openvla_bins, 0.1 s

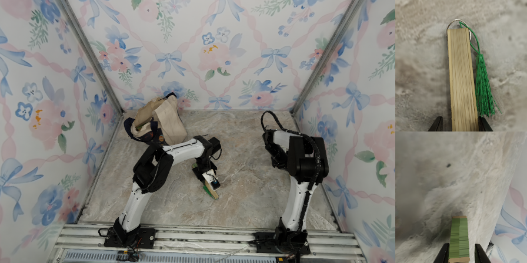R 466 184 884, 66 63 41, 72 -41 -56, 24. L 47 245 865, 17 82 55, -89 37 -27, 36. Camera 850, -3 -62 -78

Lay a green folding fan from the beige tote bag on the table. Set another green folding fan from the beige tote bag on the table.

128 128 128 128 128 128 64 128 128 128 128 128 128 99
